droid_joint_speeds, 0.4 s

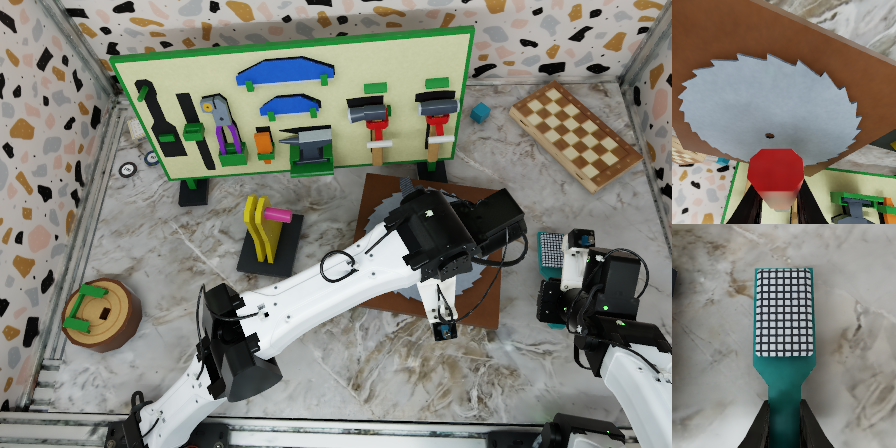R joints -9 62 23 -18 -2 -2, 257 -337 50, 55 -5 -83, -10 -99 -1, 22. L joints -63 135 141 -85 -19 108, 270 -106 170, 37 -2 -93, -17 98 -9, 24. Camera -13 -21 860, 44 7 -90, 3 -100 -6

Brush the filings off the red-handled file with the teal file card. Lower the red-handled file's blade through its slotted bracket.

[0.00, 0.01, -0.01, 0.01, 0.00, 0.00, 1.00, 0.00, 0.00, -0.03, 0.01, 0.00, 0.00, 1.00]
